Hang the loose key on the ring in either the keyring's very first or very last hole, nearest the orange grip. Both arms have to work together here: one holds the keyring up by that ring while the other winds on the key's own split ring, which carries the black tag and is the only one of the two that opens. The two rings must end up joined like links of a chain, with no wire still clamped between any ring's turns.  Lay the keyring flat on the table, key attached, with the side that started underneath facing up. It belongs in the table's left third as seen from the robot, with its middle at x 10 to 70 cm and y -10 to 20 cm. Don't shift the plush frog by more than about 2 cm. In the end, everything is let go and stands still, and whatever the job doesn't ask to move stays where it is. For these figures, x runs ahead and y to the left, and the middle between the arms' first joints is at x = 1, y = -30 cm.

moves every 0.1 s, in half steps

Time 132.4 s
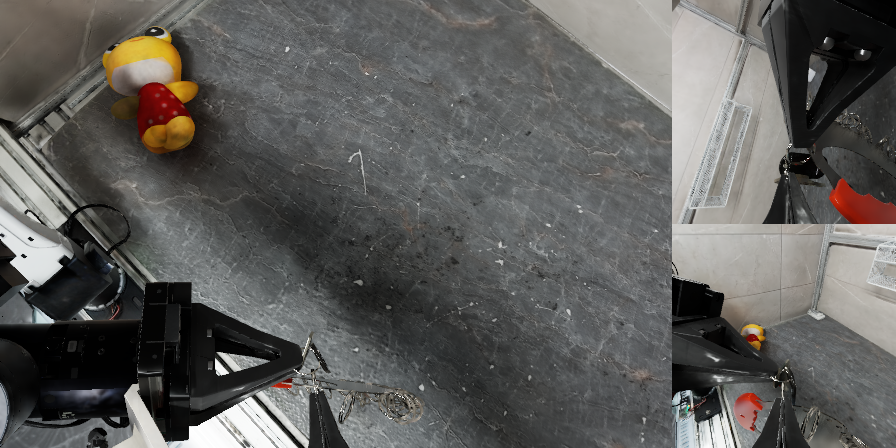C574 R492597247477523595597498524001 L487596253597525504480586453002

R496478504509500506500 L507500501
R496478504509498506500 L507498501
R496478504509498506500 L506500500
R496478504509498506500 L506498500
R493478504507498507500 L506498500
R493478504507498507500 L506498500
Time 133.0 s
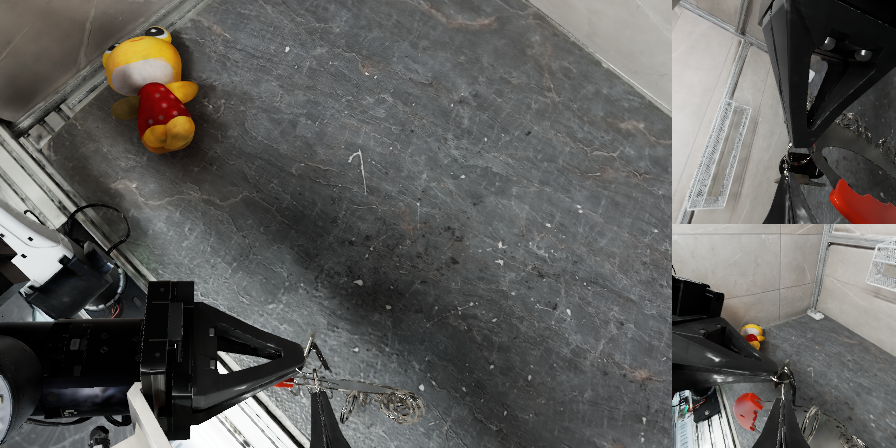C574 R492597247478523595597498523001 L488596253597525504480586453002

R494478503509498506500 L504498499
R493478504509498506500 L504498499
R493478504509498506500
R496476504509500506500
R496476504509500506500
R496476504509500506500
R496476504509500506500
R496476504509500506500
R496476504509500506500
R496476504509500506500 L497496497
R496476504509500506500 L494496497
R496476504509498506500 L489496497
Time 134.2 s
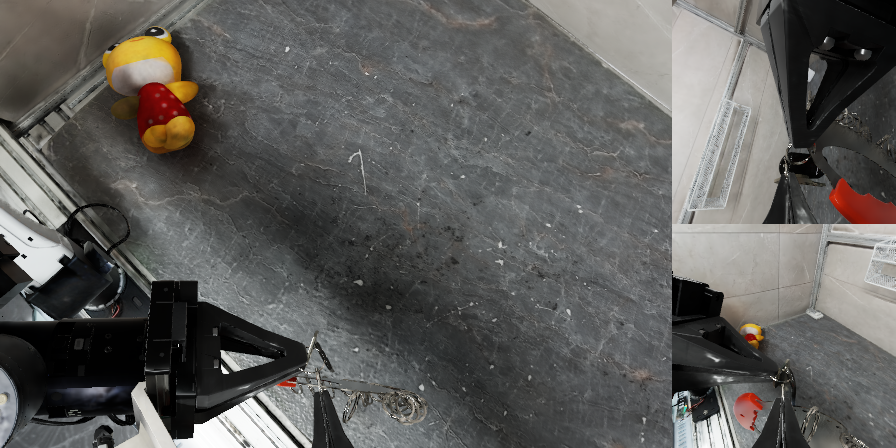C574 R493598247478524595597498523001 L488597254597525504479586454002

R496476504509498506500 L486498497
R496476504509500506500 L484498496
R499476504510500507500 L482496496
R499474504510500507500 L484496496
R500472506510502507500 L487494496
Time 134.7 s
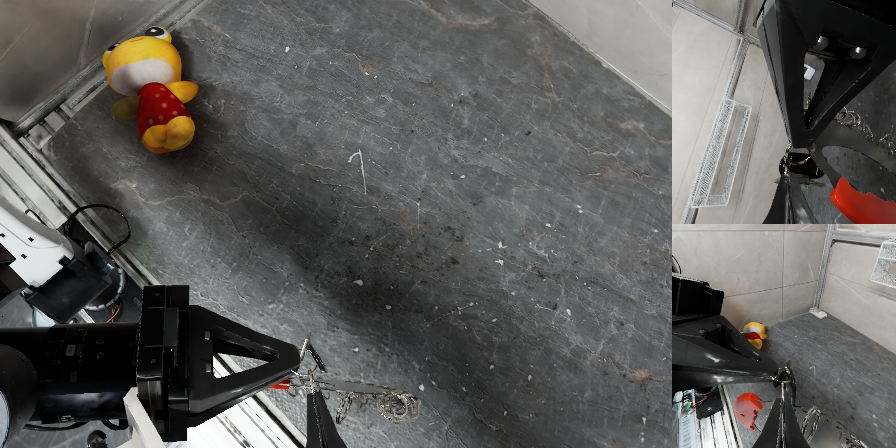C574 R491598247476524594597498525001 L487597253597525505479587455002

R503472506510504507500 L490494499
R503472506510504507500 L490494499
R503472506510504507500 L491494497
R504472504510504507500 L491494497
R504472504510504507500 L491494497
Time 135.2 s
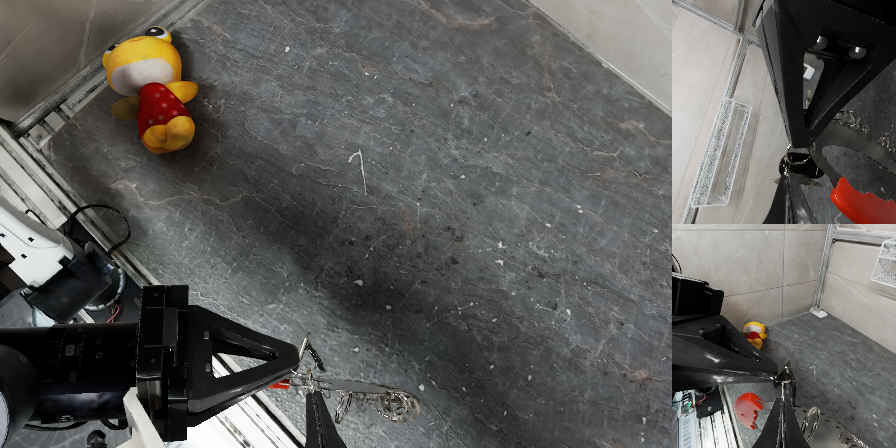C574 R491598247476525594597498525001 L487597253597526505479587455002

R504472504510504507500 L491494497
R503474506510502507500 L491494497
R503474506511502506500 L491494497
R501474504511502506500 L491494497
R500476503511502506500 L491494497
R501474504511502506500 L491494497
R503474506511502506500 L491494497
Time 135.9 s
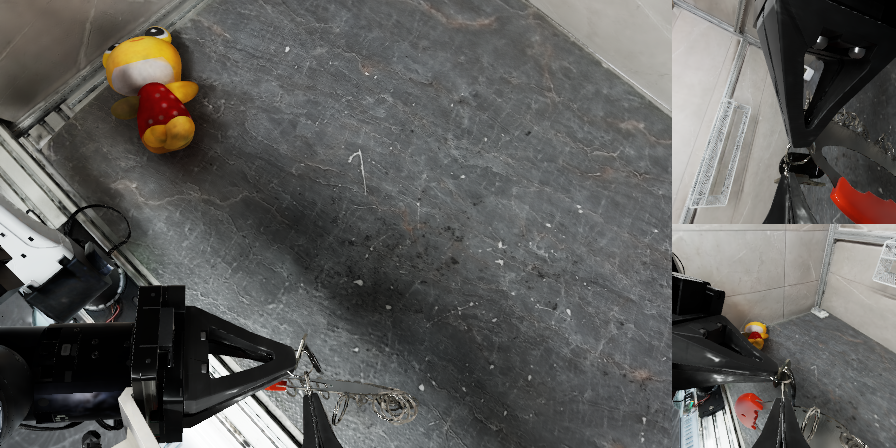C574 R491598247475525594597498526001 L486597253597525505479587454002

R503476506511504506500 L496496499
R503474506511504506500 L497496500
R506474506511504506500 L497496500
R506474506511504506500 L497496500
R504476507511504506500 L497496500
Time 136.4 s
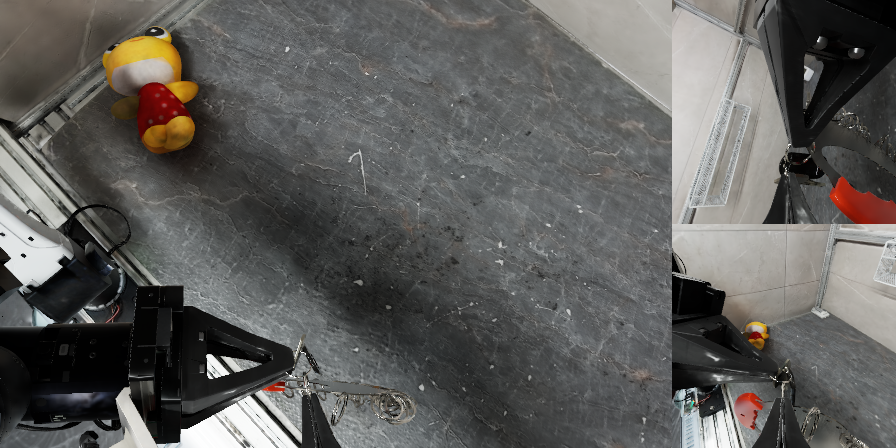C574 R491598247475525594597498526001 L486597253597526504479586454002

R504476507511504506500 L497496500
R504476507511504506500 L499496501
R504476507510504507500 L499496501
R503476506510504507500 L499496501
R503476506510504507500 L499496501
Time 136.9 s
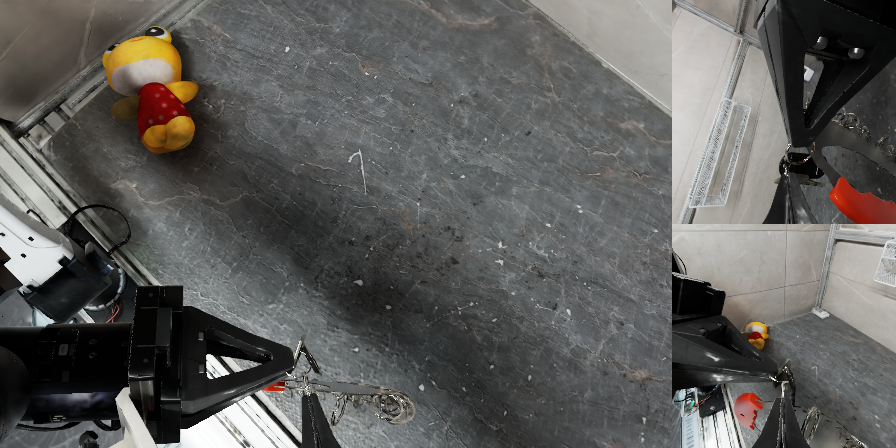C574 R491598247475525594597499526001 L486597253597525504479586454002

R503476506511504506500 L499496501
R503476506511504506500
R503476506510504507500
R503476506510502507500
R503476506510502507500
R503476506510502507500 L494496500
R503476506510502507500 L490496499
R503476506510502507500 L489496497
R503478506510502507500 L487498496
R504478507509504506500 L487500496
R506480506509504506500 L490500496
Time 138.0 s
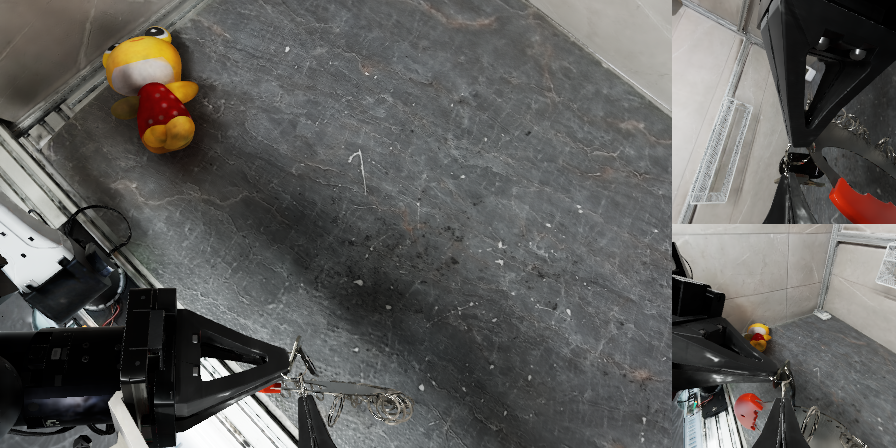C574 R490597247474524594596499527001 L485596253597524505481586453002

R507480507509504506500 L493502496
R507480507509506506500 L494504497
R509480508509506506500 L494502497
R509480508509506506500 L494502497
R509480508509506506500 L496504496
R507480507509506506500 L494502497
R509480508509506506500 L494502497
R509480508509506506500 L494502497
R507480507509506506500 L496504496
R509480508509506506500 L496504496
R509480508509506506500 L494502497
R509480508509506506500 L490502496
R507480507509506506500 L489502494
R509480508509506506500 L484502493
R510480507509506506500 L484504493
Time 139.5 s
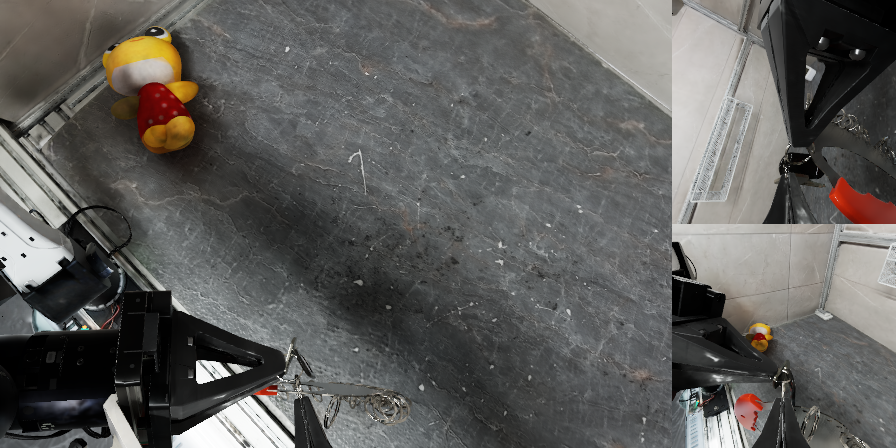C574 R489597246473524593596499528001 L484596252597524506482586453002

R511480508509506506500 L486504494
R513480510510508504500 L489504494503504503500
R516480510510510504500 L491504494503506503500
R516480510510510504500 L491504494503506503500
R517480511510510504500 L493502496503506503500
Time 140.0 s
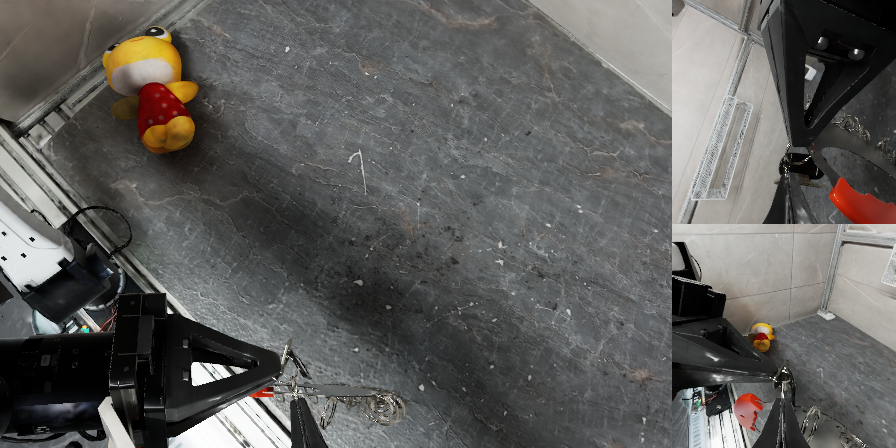C574 R489597246472524593596499529001 L484596252597524506482586452002

R517480511510510504500 L493502496503506503500
R517480511510510504500 L493502496503506503500
R517480511510510504500 L493502496503506503500
R517480511510510504500 L493502496503506503500
R517480511510510504500 L493502496503506503500
R517480511510510504500 L493502496503506503500
R517480511510510504500 L493502496503506503500
R517480511510510504500 L493502496503506503500
R517480511510510504500 L491504494499502496500
R517480511510510504500 L491506494496498487500
R517480511510510504500 L493506493493494482500
R518480510510512504500 L494506494491490477500
R521478513510512504500 L497502497493488476500
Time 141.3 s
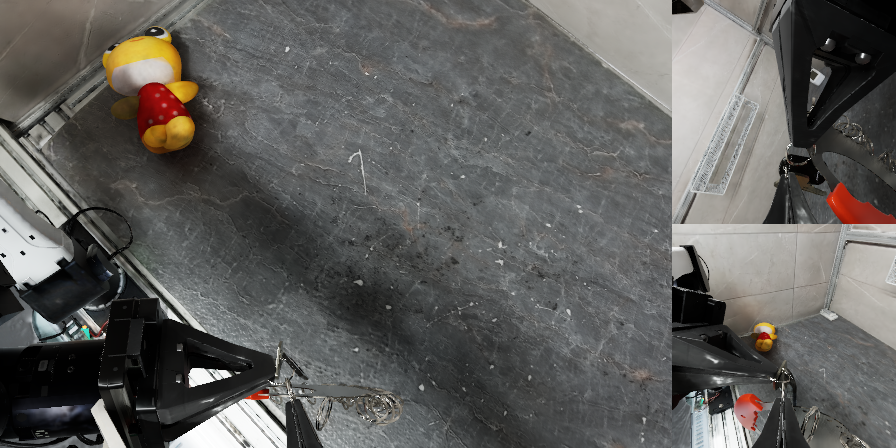C574 R488597246470524592595500531001 L483597252598516508490584447002

R524478513510514504500 L497500500491486475500
R524478513510514504500 L499498501493486473500
R524478513510514504500 L499498501493484473500
R524478513510514504500 L499496501493484473500
R524476513510514504500 L497492500491484472500
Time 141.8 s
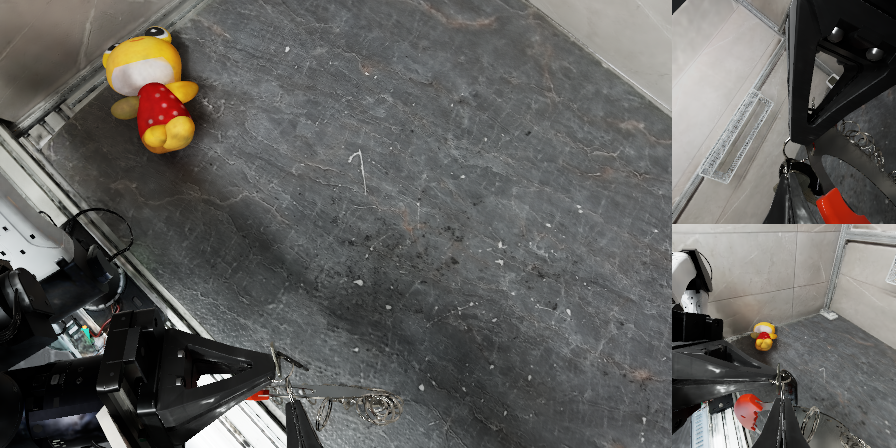C574 R488598246470524592595500531001 L482599252599502516508581443002

R523476514510514504500 L497488497493488479500
R523478514510514504500 L497486500494492486500
R521480515510514504500 L497486500496496493500
R521480515509514503500 L496490501
R521484515509514503500 L496494501
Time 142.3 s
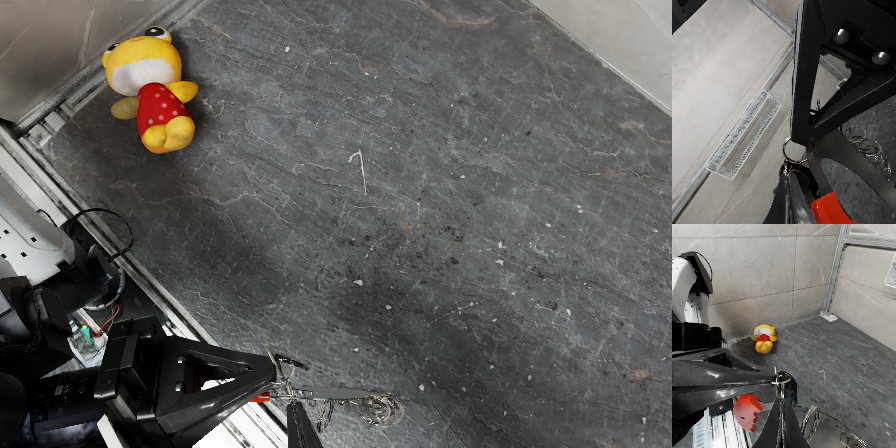C574 R488597246470523593595500531001 L483598251598494520517579442002

R521486515507514501500 L497496500
R521486515507514501500 L497496500
R521486515507514501500 L497496500
R521486515507514501500 L497496500
R521486515507514501500 L497496500
R521486515507514501500 L497496500
R521486515507514501500 L497496500
R521486515507514501500 L497496500
R521486515506514503500 L497496500
R521486515506512503500 L497496500489502500500
R521486515507512501500 L499494499480506503500
R520486514507512501500 L499490499472510503500
R520486514507512501500 L500492494469512506500
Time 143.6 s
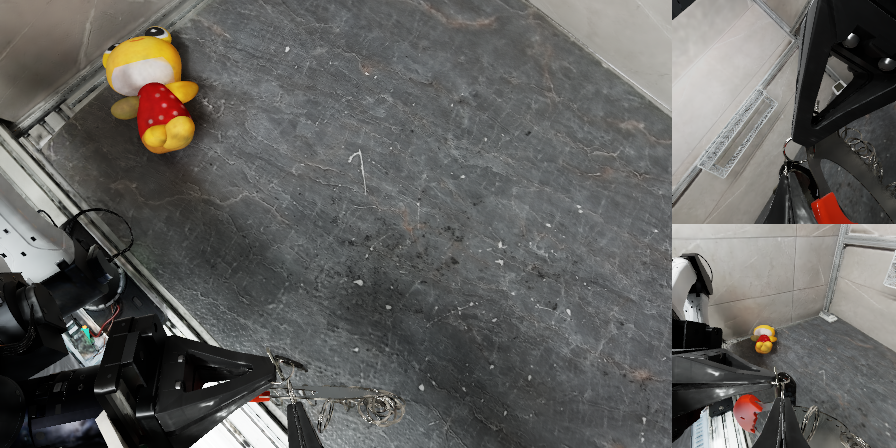C574 R488596246470523593595500531001 L483598251598497519515576437002

R520486514506512503500 L501494493467514504500
R520486514506512503500 L501492490465516504500
R520486514507512501500 L501494490465516504500
R520486514507512501500 L503492489463516503500
R520486514506512503500 L501492490462518502500
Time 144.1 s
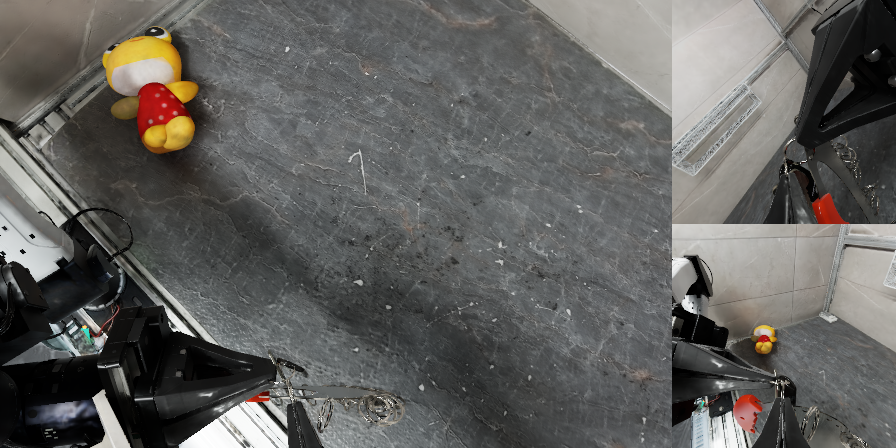C574 R488596246470522593595500531001 L483598251599503512507563422002

R520488514506512503500 L501490490462518502500
R520488514506512503500 L501488490472514500500
R520488514506512503500 L501488490482510499500
R520488514507512501500 L500488492489508497500
R520488514507512501500 L500488492491508497500
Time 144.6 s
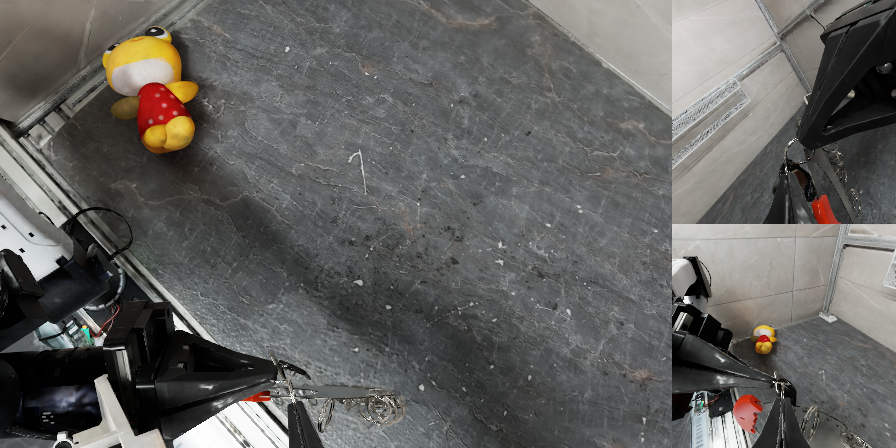C574 R488596246470522593595500530001 L483598251600505507504553415002

R520488514506512503500 L500488492494508497500
R520488514506512503500 L500488492494506497500
R520488514506512503500 L500488492494506497500
R520488514506512503500 L500486492494506497500
R520488514506512503500 L500488492494506497500
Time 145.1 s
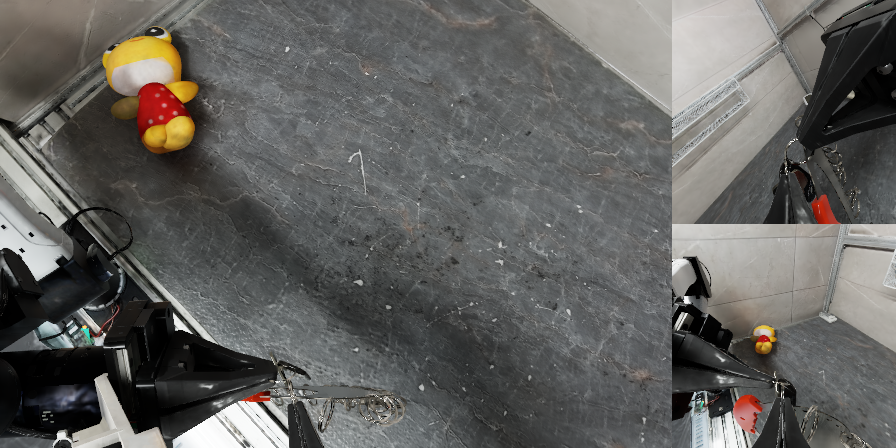C574 R488596246470522593595500530001 L483598251600505507503552415002

R520488514506512503500 L500488492497506497500
R520488514506512503500 L500488492497506497500
R520488514506512503500 L500488492497506497500
R520488514506512503500 L500486492497506497500
R520488514506512503500 L500482492497506497500
R520488514506512503500 L501480493499506499500
R520488514506512503500 L501476493499506499500
R520488514506512503500 L501472493500506497500
R520490514504512501500 L501472493500506497500
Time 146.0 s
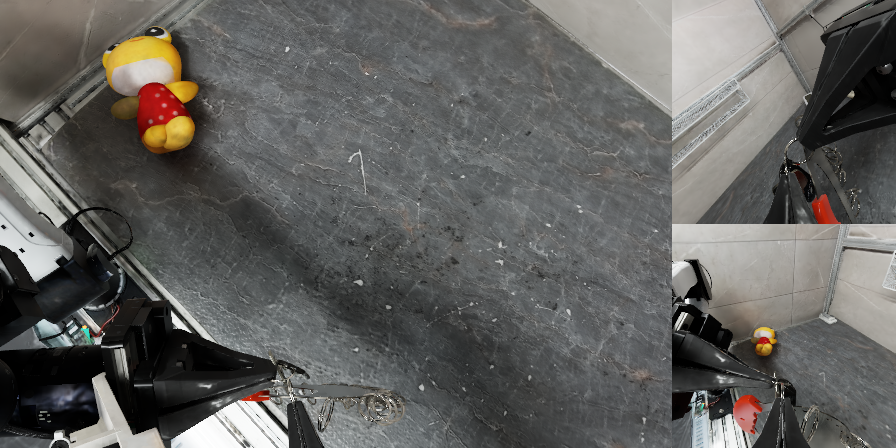C574 R488596246470521593595500530001 L483598251600506507503553415002

R520492514504512501500 L501470493500506497500
R520494514503512500500 L503468494500506497500
R520496514503512500500 L503466494500506497500
R518498513501512499500 L501468493499506496500
R518500513501512499500 L501472493499506496500
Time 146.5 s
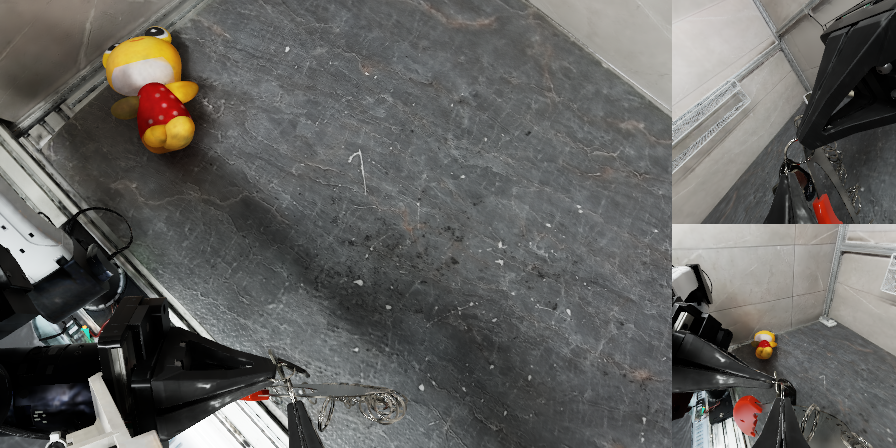C574 R488594246470519593595501530001 L483596252600507507502554416002

R518502513500512497500 L501474493497506494500
R518504513500512497500 L501474493497506494500
R518502513500512497500 L501474493496506496500
R518504513500512497500 L501474493496506496500
R518504513500512497500 L501474493494506494500
R518504513500512497500 L501474493494506494500
R518502513500512497500 L501474493494506494500
R518504513500512497500 L501474493494506494500
R518504513500512497500 L501474493494506494500
R518504513500512497500 L501474493494506494500
R518502513500512497500 L501474493494506494500
R518504513508512500500 L501478490486504492500
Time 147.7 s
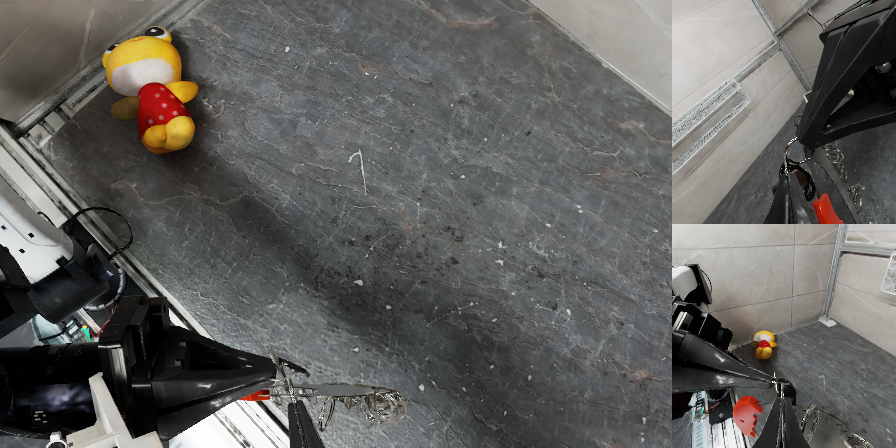C574 R489594246470519594595501530001 L483596252599508507501555417002

R518504513517512503500 L501480487479504490500
R518506513525512506500 L501484487470504487500
R517506514527512504500 L500490486466504486500
R516502515530512504500 L499490487463504486500
R514496517531512505500 L497488489459502485500
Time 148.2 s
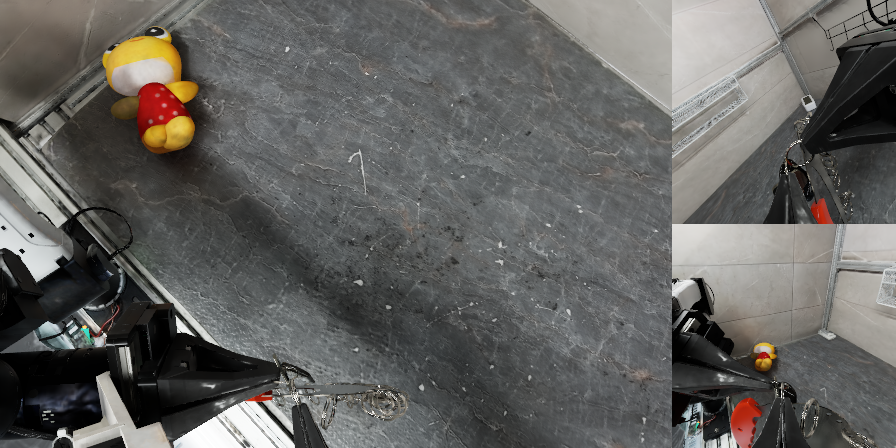C574 R489596246470508595595501530001 L483598251600506507504547412002

R514492517535512507500 L497488489459504485500
R514490514534512508500 L496490487459504485500
R514486514535510510500 L494490486462506485500
R514484511535510510500 L496490484462506485500
R514482511528510508500 L496490484470508487500
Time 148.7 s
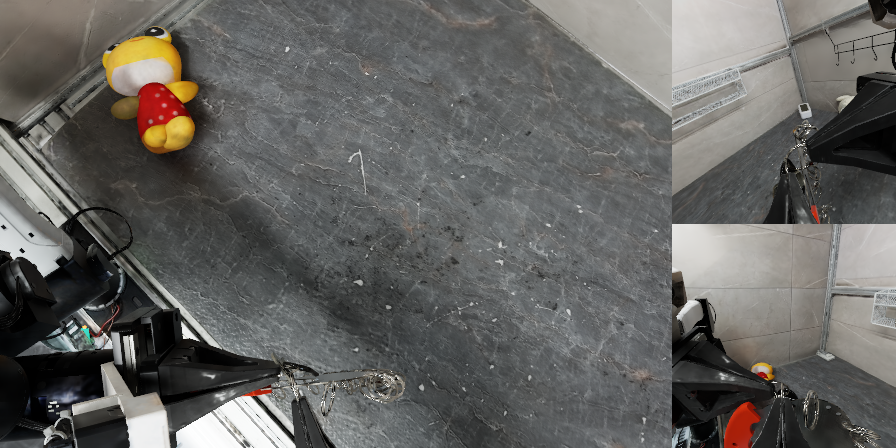C574 R489598246471489595596500529001 L483599252600500509509528404002

R516482510520510506500 L496488484479508490500
R516482510514508503500 L496488484487508493500
R516490510510508501500 L496490484491508494500
R514498511506510500500 L497494486496508496500
R514500511506510500500 L497494486497508497500
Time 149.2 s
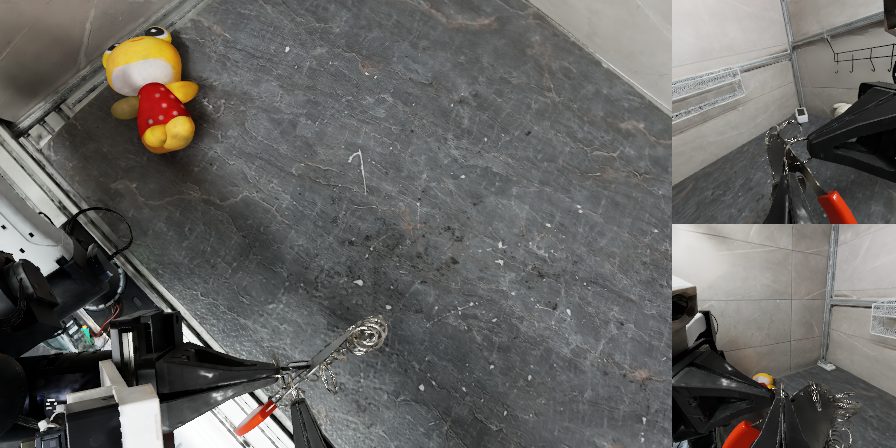C574 R489595246471483594596500529001 L483598251600498509509522403002

R516500513506510500500 L497496486497508497500
R516500513504510499500 L497496486497508497500
R516500513504510499500 L497496486497508497500
R516500513503510500500 L497496486497508497500
R516500513503510500500 L497496486497508497500
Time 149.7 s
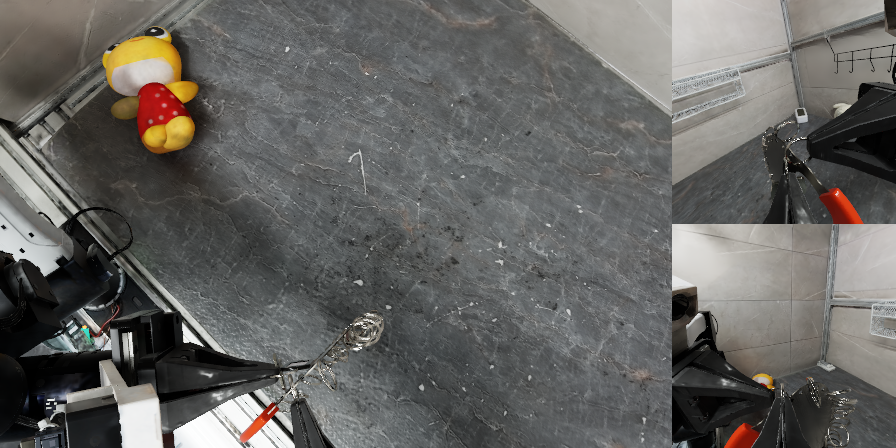C574 R489595246471483594596500529001 L483598251600498509509521403002

R516500513503510500500 L497496486497508497500
R516500513503510500500 L497496486497508497500
R516500513503510500500 L497496486497506497500
R516500513503510500500 L497496486497508497500
R516500513503510500500 L497496486497506497500
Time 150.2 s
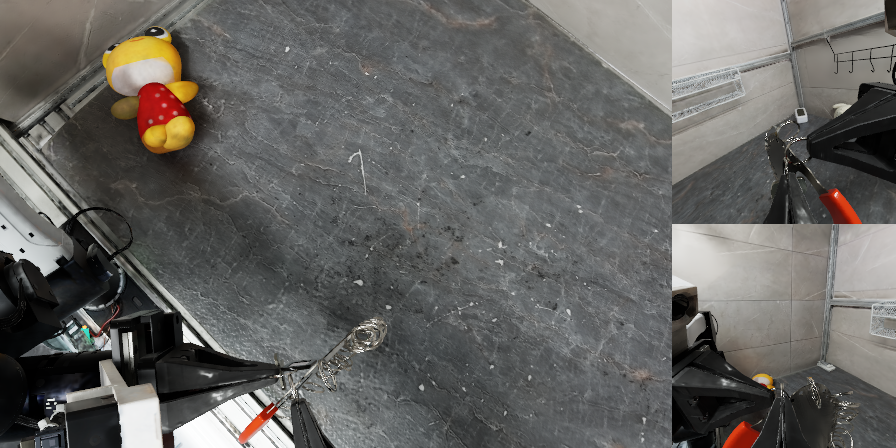C574 R489595246471483594596500529001 L483598251600498509509521403002

R516500513503510500500 L497496486497506497500
R516500513503510500500 L497496486497506497500
R516500513503510500500 L497496486497506497500
R516500513503510500500 L497496486497506497500
R516500513503510500500 L497496486497506497500
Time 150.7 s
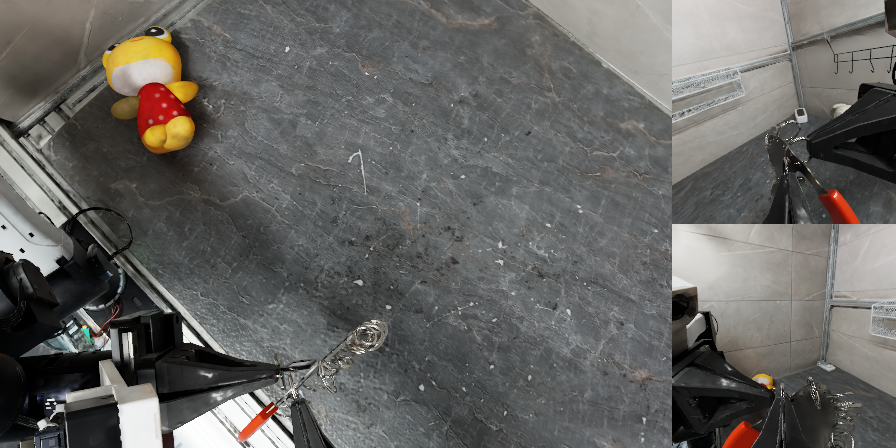C574 R489595246471483594596500529001 L483598251600498509509521403002

R516502513503510500500 L497496486497506497500
R516500513503510500500 L497496486497506497500
R516502513503510500500 L497496486499506499500
R516502513503510500500 L497496486499506499500
R516502513503510500500 L497496486499506499500
